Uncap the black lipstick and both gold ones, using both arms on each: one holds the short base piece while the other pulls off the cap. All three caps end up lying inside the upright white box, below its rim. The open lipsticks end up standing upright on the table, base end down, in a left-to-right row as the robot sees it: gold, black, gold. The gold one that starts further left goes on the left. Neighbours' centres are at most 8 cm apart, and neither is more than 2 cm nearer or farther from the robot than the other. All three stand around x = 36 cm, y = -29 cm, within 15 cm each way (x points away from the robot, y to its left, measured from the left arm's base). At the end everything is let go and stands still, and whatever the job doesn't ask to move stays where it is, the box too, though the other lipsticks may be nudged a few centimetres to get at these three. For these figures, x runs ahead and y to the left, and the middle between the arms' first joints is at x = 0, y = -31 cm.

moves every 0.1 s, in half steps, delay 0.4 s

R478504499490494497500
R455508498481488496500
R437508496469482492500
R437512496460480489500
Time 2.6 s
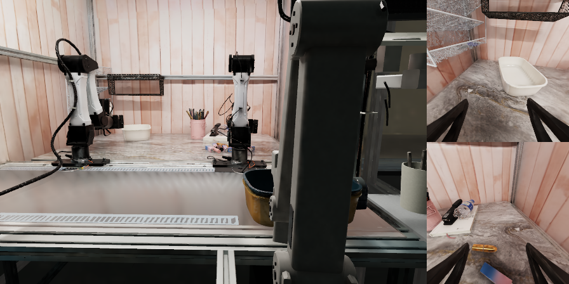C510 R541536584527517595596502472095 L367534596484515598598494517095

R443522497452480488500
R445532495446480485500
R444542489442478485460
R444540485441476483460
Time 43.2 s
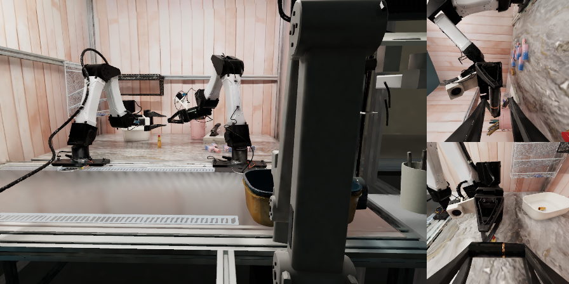C510 R446528578405530501502503600078 L442528573600499492500600494040

L518492518506494497500
L520492518508494497500
L520492518508494497500
L514494518506494497500
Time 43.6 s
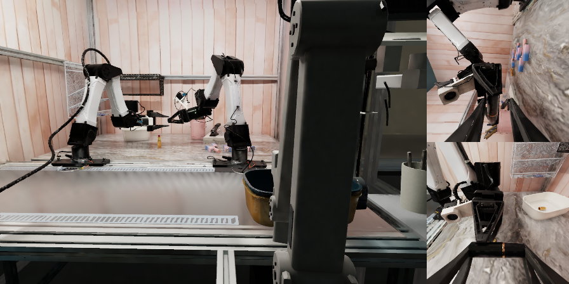C510 R446528578405530501502503600078 L446529572600500493500600492040

L508496519506494499500
L505498520506496499500
L504498518506496499500
L504498516506496499500
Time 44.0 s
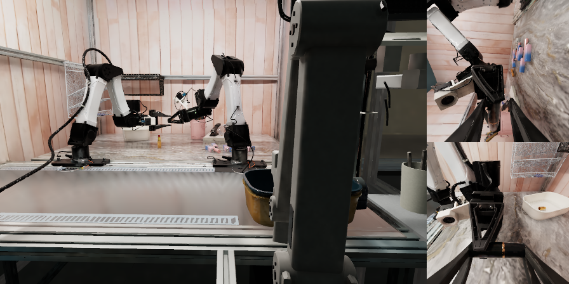C510 R446528578405530501502503600078 L448528572600500494500600493040

L504498516506496499500
L502500514506496499500
L501502510
L501506504
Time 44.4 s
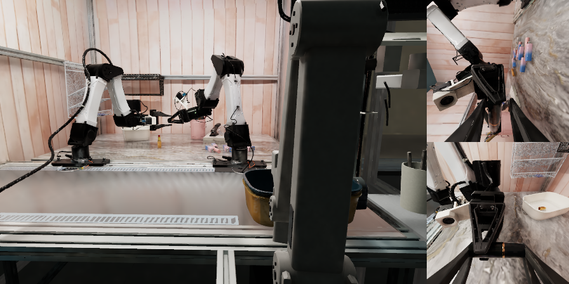C510 R446528578405530501502503600078 L449528573600500494500600493040

L500508502
L500506502
hold
hold
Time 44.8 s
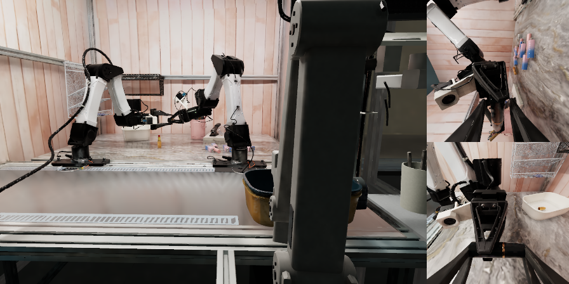C510 R446528578405530501502503600078 L449527575600499496501600496040

L500498500500502498460
L500498500500500498460
L500500498498500500482
L498502498496500501482
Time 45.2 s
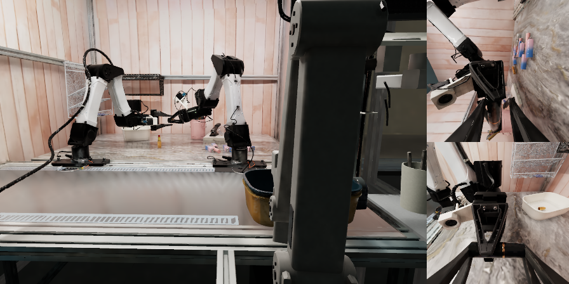C510 R446528578405530501502503600078 L449528575600500496500600495040

L498502498496500501482
R500496500500498502518
R500496500500498502518
R500496498500498502516
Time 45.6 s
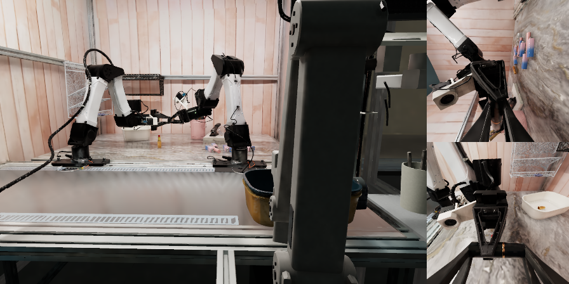C510 R446528578405531502503503600078 L449528575600499496501600496019

hold
hold
hold
R516494502
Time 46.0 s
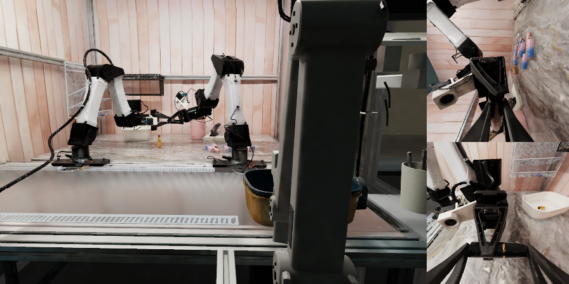C510 R446528578405531502503503600093 L449528575600499496501600496019

R531490502
R542488499
R552488497
R535508489496500499460 L500498500456500502490
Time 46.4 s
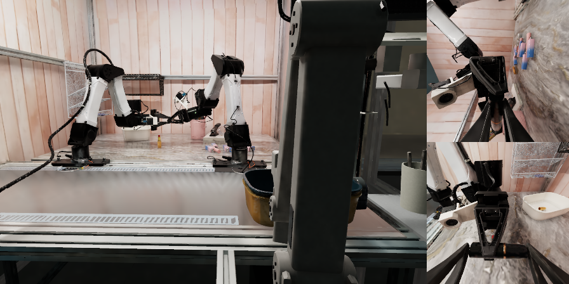C510 R446528578405530501502503600094 L449528575600499496501600495019

R516526484494498497460 L500498500412500503490
R503542477494498497462 L500498500375500504490
R499552476492498497483 L500498500357500504490
R497554476494498497491 L500496500347500503490
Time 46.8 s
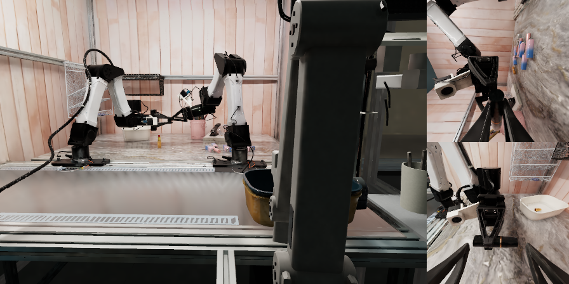C510 R450524579404529502502500600094 L449528575600499496501600495019

R495550480496498497500 L500496500343500504490
R494554483496498497500 L500496500341500504490
R494560483494498497500 L500496500339500504490
R488558487491500495500 L502496500383500503490
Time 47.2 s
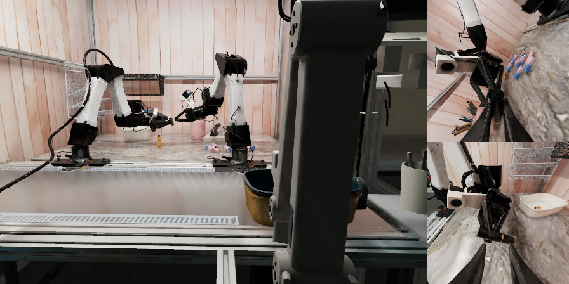C510 R453526577404529502503501600039 L449528575600499497499581442019

R481554490491500495500 L502496500428500501490
R479546493491502495500 L500496500466500500490
R479546497489502495500 L500494502486500500490
R484548500489504493500 L500494502
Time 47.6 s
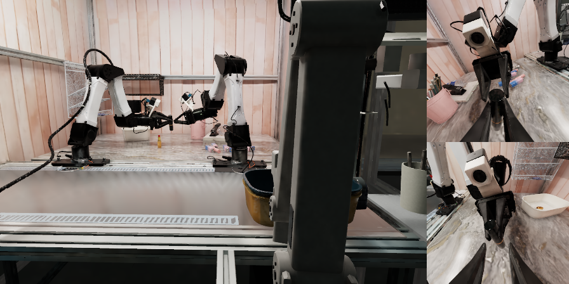C510 R452529575404528502501498600039 L449528575600500499499520402019

R486550502489506491500 L500494500
R486548502489506491500 L500494500
R486544502489506491500 L500494500
R486546504489506493500 L500494500
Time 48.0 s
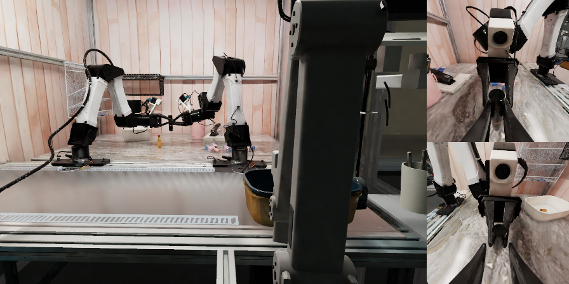C510 R449530574404527500499497600039 L449528575600500499499496400019

R484546504489506493500 L500494502
R488542504491506493500 L500494500
R492540503491506491500 L500494500
R496538502491506493500 L500494502
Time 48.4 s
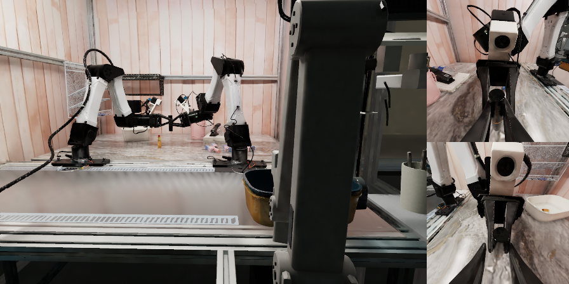C510 R447531574404527499499498600039 L449529575600500499499495400019

R498538502491504493500 L500494502
R498538502491504493500 L500494502
R498538500489504491500 L502494500
R500534500491504493500 L502494500
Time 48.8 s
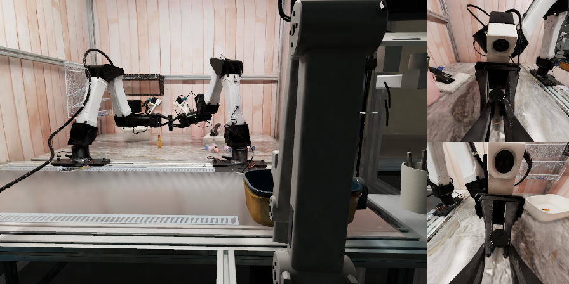C510 R445532574404527500499498600039 L449529575600500499499495400019

R500522500493504495500 L500494502
R502514500496502497500 L500496502
R502508498 L500496502
R501506496 L500496502
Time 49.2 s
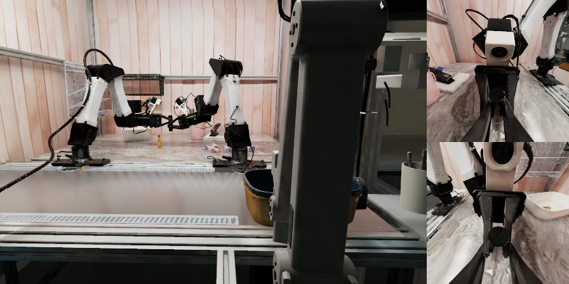C510 R445535574404528500500500600039 L449528575600500499499495400019

R501504496
R502504498
hold
hold
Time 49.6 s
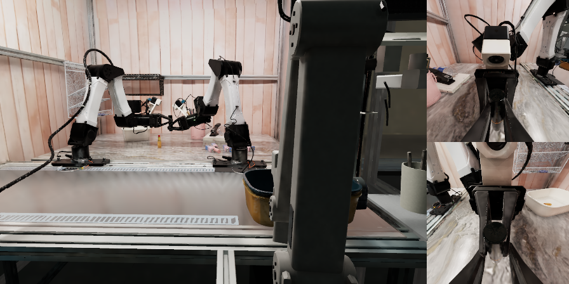C510 R445536575405530501502502600039 L449528575600500499499496400019

hold
hold
hold
R500502498
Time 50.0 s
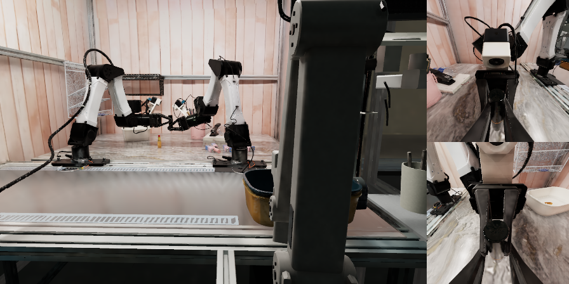C510 R445537575405530501502503600039 L449528575600500499499496400019

R500506498
R500506498
R500502500
hold
R498494502
R498494502
R498494502
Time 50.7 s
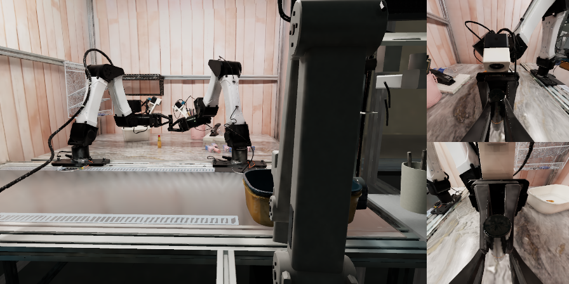C510 R445538574405531500502504600039 L449528575600500499499496400019

R500494502
R500494502
R500494502
R500496502
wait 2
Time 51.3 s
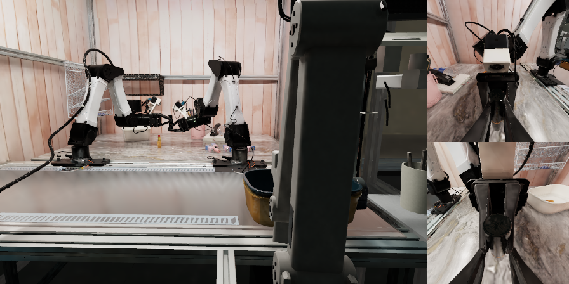C510 R445538574405531500502504600039 L449528575600500499499496400019

hold
R500498500500500500461
R500498500500500500462
R500496498500500502482
R500498500500500500482
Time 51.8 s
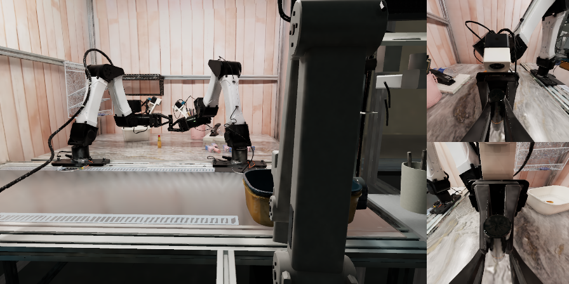C510 R445538574405531500501503600039 L449528575600500499499496400019

R500498500500500500482
R500508498 L498480500
R500518500 L496460501
R500528500 L494442501
R502542500 L494428501
R502558502499504494490 L494416501
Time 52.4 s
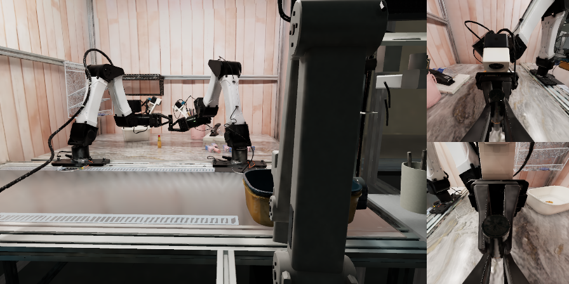C510 R445538574405531501502502600019 L449528575600500499499496400019

R504576503497506490490 L494406503
R507592505498508486490 L493408505503500494490
R511606507498512482490 L493408505505502491490
R511618509499526480490 L493410505505502489490
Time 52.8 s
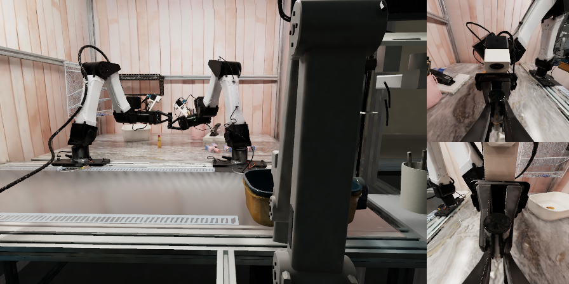C510 R444535574403525497498502600019 L449525574600502499499495400019

R505580511502534488490 L490462499496502497490
R499544520509542493490 L492508499486502502490
R491530525509546495490 L494518501486502504490
R494524529508548497490 L496516501488502504490
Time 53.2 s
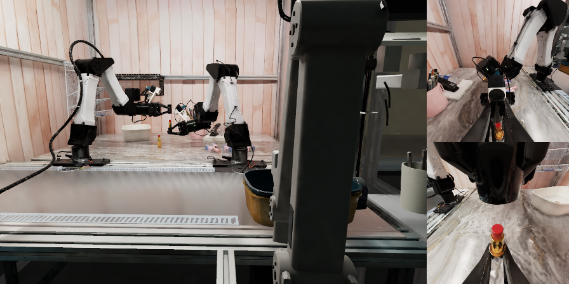C510 R444542573403526496497504600019 L449515575600501500500498400019

R498518533506550497490 L496516501488502504490
R500514534506548497490 L496516501490502503490
R502510532506544499490 L496514501490502503490
R504510528504534499490 L496514502492502501490
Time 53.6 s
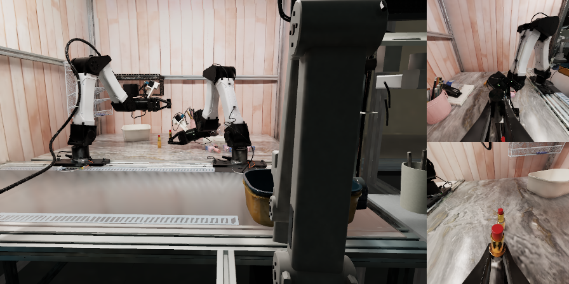C510 R445554571406533511513505599019 L448508575600498500500501400019

R505512526504524501490 L498510502492500501490
R505514522504516501490 L500510502
R502514518504512501490 L500510502
R502508514502510502490 L500510502
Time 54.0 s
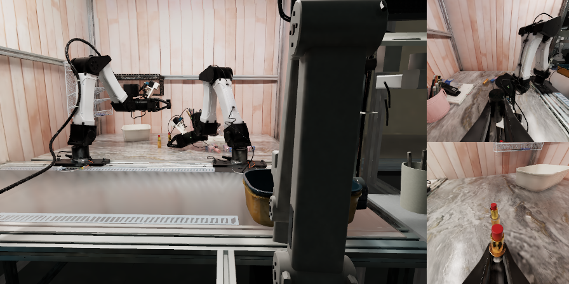C510 R444558572410535527530503595019 L448509575600499499499499400019

R503510510500508498490 L500508500
R503510508498508498490
R503510508498508498490
R503510508498508498490
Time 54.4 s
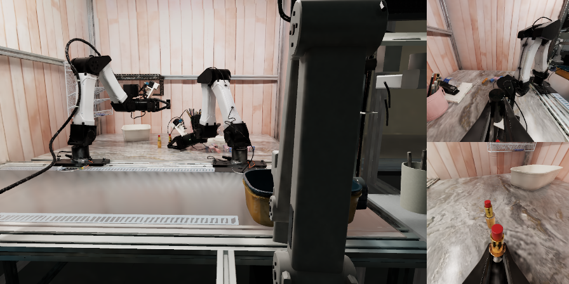C510 R444559574411534532535502594019 L447509575600499499499497400019

R503510508498508498490
R503510506498506498490
R502510504498506496490
R502510502
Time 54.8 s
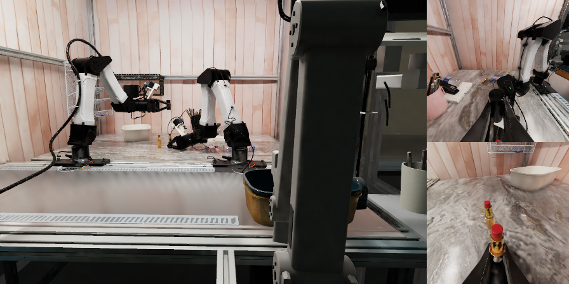C510 R444559574411533533535502594019 L448510575600499499499496400019

R504510499
R504510499
R502510498
R502510498
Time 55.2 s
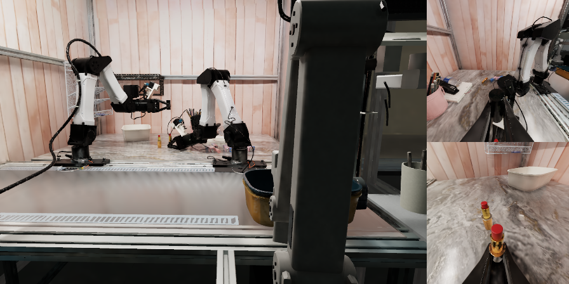C510 R444559575412532535538501593019 L447510575600499499499496400019

R504504498496500499519 L488504518501488506490
R504498498496500499519 L476510533500478512490
R502498498496500499517 L460516551500468518490
R501498496 L450514563503464520490
R513494492 L446514567503462522490
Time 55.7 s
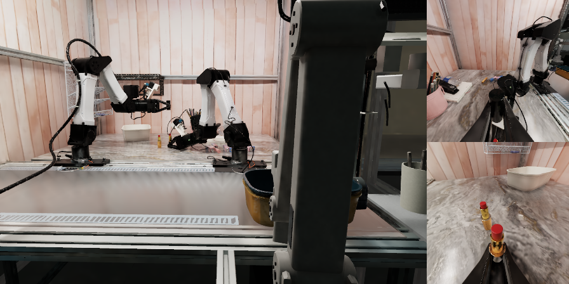C510 R444559575413532536538501592019 L447510575600499499499496400019

R523490487 L445514572501462522490
R540466481492502499500 L448508569503466520490
R550442478490506501500 L452502567505468520490
R546430484491508505500 L462496553506474515490
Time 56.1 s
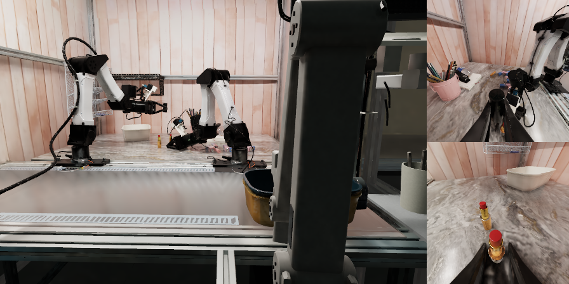C510 R444559575413533536539501592037 L441515582599508514515493401019

R544414496490516513500 L459496558504474516490
R544416500484524516500 L454498562502470518490
R555424503474532517500 L445500574501466520490
R560428509472538520500 L443506578499464520490
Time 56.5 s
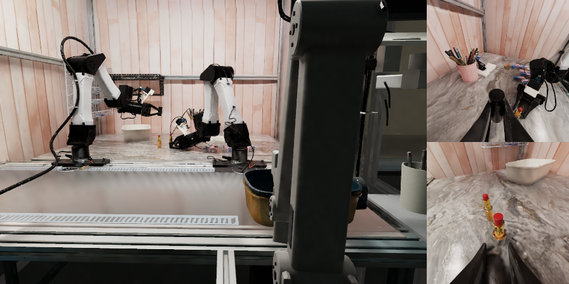C510 R450558572415538537542506591037 L433520592593518531533493406019

R563436516471540522500 L443514578495464521490
R565448518468540520500 L441522578493462521490
R567456522466540520500 L439524576490462519490
R568456524466540520500 L437522577490462519490
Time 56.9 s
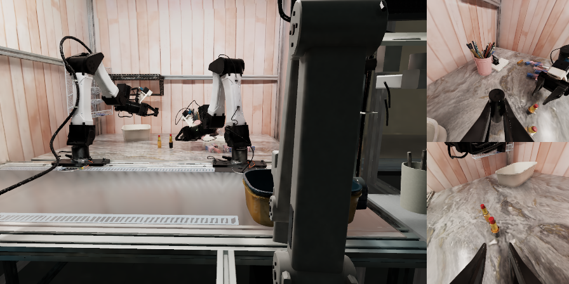C510 R458548571418538543552517584037 L425521601586526545547495412019

R568458524466540520500 L437518579488462518490
R566456526468538520500 L437518579488462518490
R562450530471538522500 L437518577486462516490
R561442535475538521500 L437520575484460516490
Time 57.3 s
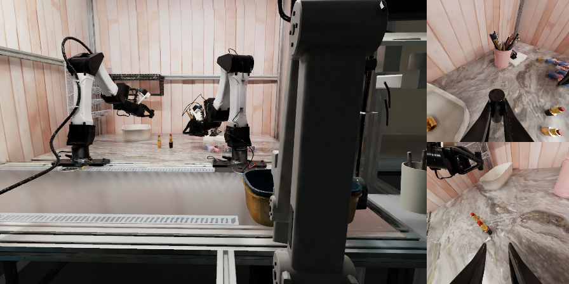C510 R468543574426541554567535566037 L417525612573536558563496423019

R561442535475540521500 L435520575484460514490
R563444534475540521500 L435520573483460512490
R565448534474540519500 L435522573481460510490
R567450534476538519500 L434522571481458510490
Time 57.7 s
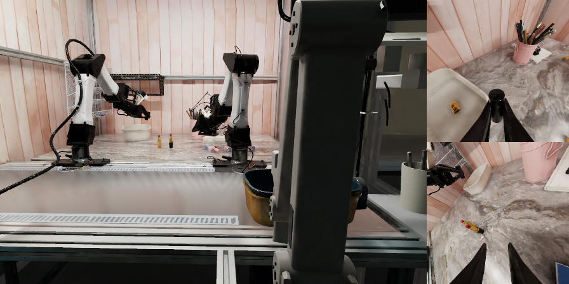C510 R479542577436548559576551541037 L408529623558545568577498436019

R565450534476538519500 L436524571479458509490
R565452532476538519500 L438528568479458509490
R565454534476538519500 L442536568479458507490
R565462534476538519500 L446544563479458507490
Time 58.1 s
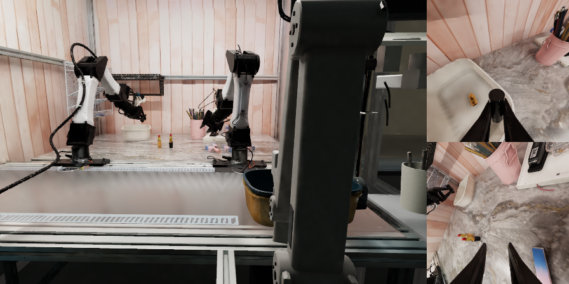C510 R488539581445555563578560516037 L400533633543553573586499449019

R565472534474538517500 L453552556476458505490
R565478532472538518500 L458554554476458505490
R565476532472540518500 L467550544476458503490
R567474534474540517500 L478546535476458503490
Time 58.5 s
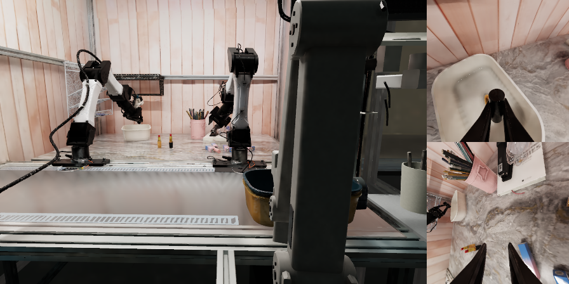C510 R499537586454562564574566489037 L391537645526561574594500467019

R567476532474540517500 L485540522478460503490
R567480532474540517500 L490536515478462503490
R564488530472540518500 L501532508484474502490
R562496528472540516500 L505528507488484502490
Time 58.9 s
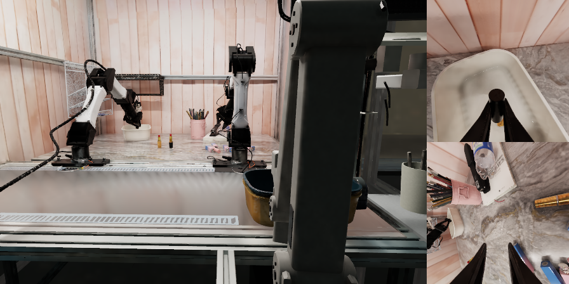C510 R511537591464571560562566459037 L384546655508570571599500489019

R553506523472540516500 L504526501492492501490
R545514518472540516500 L505520507496496501490
R532516514472540516500 L505514509
R526516513474540515500 L506512513
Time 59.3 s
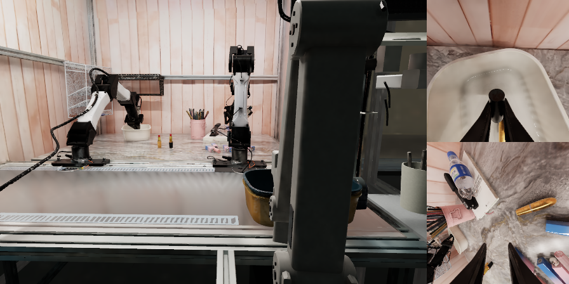C510 R521538596470579553546561436037 L382552659497576565600500505019

R520510512474542515500 L506510515
R515508510473544513500 L506510515
R513502508473544513500 L505506511
R511502507472544514500 L505502507
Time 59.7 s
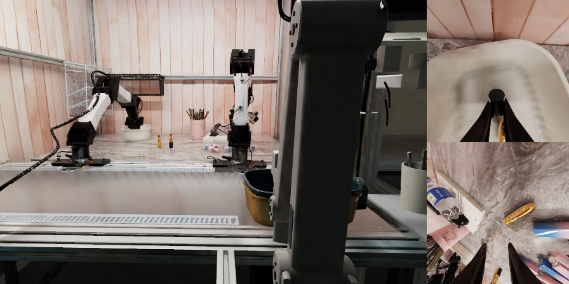C510 R527544598474586544530551419037 L382555659495578563600501507019

R508498503472544516500 L505498507
R506498503470544516500 L505496507
R504496499470544516500 L505496507
R502496498468544514500 L507496505
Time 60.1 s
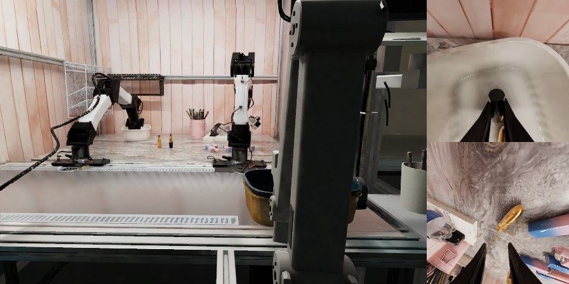C510 R529550598477592532507535406037 L382558661495578563600501507019

R501496496468544514500 L504498503
R501496494466544516500
R503498492475534513500 L504502499
R501500492483522510500 L506502499
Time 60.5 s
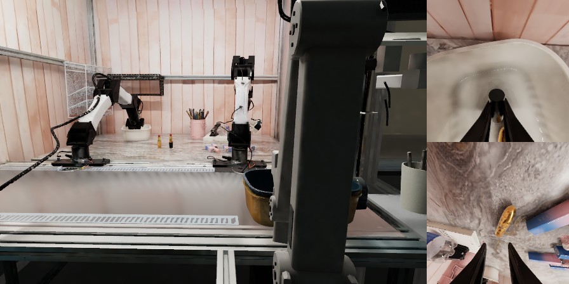C510 R530552599476594523488521403037 L382557661495578563600501507019

R497494492493512507500 L506500499
R500488498497508506500
R501484504501504504500
R501482504
